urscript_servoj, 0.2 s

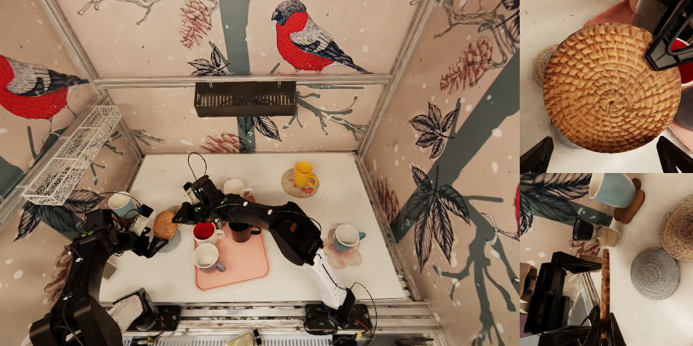R joints 54 127 98 -5 -36 49, 273 236 152, -9 89 -45, 36 -39 -85, 6. L joints 27 59 38 -49 37 48, 229 305 118, 49 -41 -77, -51 -85 13, 92. Camera -127 -65 877, 65 1 -76, -1 -100 -1
servoj([0.9428, 2.2168, 1.7146, -0.0846, -0.6329, 0.8505]) # right
rq_move(237) # right
servoj([0.4678, 1.0335, 0.6581, -0.8506, 0.6444, 0.8428]) # left
rq_move(2) # left

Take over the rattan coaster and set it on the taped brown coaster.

servoj([0.8855, 2.0774, 1.5950, -0.1318, -0.6813, 0.8064]) # right
rq_move(248) # right
servoj([0.5265, 0.9808, 0.6510, -0.9211, 0.6487, 0.8726]) # left
rq_move(0) # left
